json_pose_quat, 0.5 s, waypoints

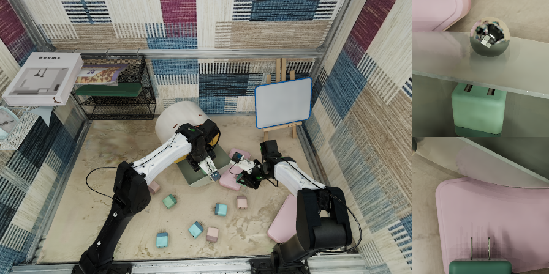R 326 -210 75, 29 48 -83, 85 -53 -1, 40. L 378 -53 98, 15 -16 -98, -52 82 -22, 51. Camera -112 -45 889, 63 -2 -78, -3 -100 0
{"right": {"position": [0.326, -0.210, 0.075], "rotation": [0.149, -0.836, -0.462, -0.255], "gripper": 0.040}, "left": {"position": [0.378, -0.053, 0.098], "rotation": [0.050, -0.280, 0.954, -0.099], "gripper": 0.051}}

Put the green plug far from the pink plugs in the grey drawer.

{"right": {"position": [0.301, -0.215, 0.090], "rotation": [0.132, -0.823, -0.520, -0.187], "gripper": 0.020}, "left": {"position": [0.311, 0.005, 0.192], "rotation": [-0.023, -0.539, 0.830, -0.137], "gripper": 0.069}}
